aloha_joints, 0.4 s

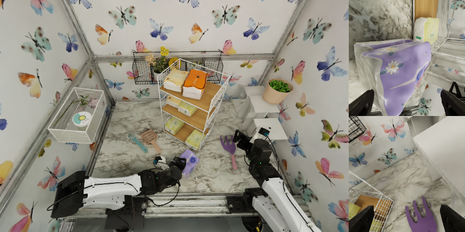R joints 3 39 22 -1 10 29, 296 -318 196, 94 -11 -32, -24 -88 -41, 89. L joints -76 64 30 -9 -26 -113, 156 31 121, 60 -52 -61, 47 -39 79, 86. Camera -118 60 878, 63 0 -77, -1 -100 -1
[-1.319, 1.123, 0.519, -0.153, -0.456, -1.972, 0.96, 0.057, 0.679, 0.375, -0.025, 0.170, 0.513, 1.00]

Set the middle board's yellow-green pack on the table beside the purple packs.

[-1.426, 0.925, 0.650, -0.543, -0.541, -1.990, 0.83, 0.057, 0.679, 0.375, -0.025, 0.170, 0.513, 1.00]
